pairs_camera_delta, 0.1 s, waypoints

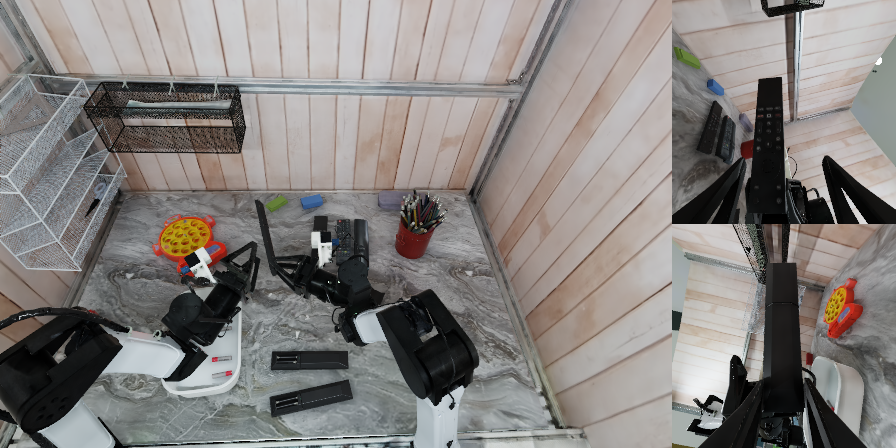R -130 89 821, -92 -36 17, -1 46 89, 41. L -178 67 804, 45 -78 44, 12 -44 -89, 81. Camera 879, 3 -64 -77

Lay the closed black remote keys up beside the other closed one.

R: position x=-1 y=-16 z=-19 rotation rx=+2.3 ry=-4.2 rz=+1.8 grip=-12 | L: position x=+2 y=-1 z=-5 rotation rx=+1.2 ry=+1.1 rz=+0.3 grip=+1
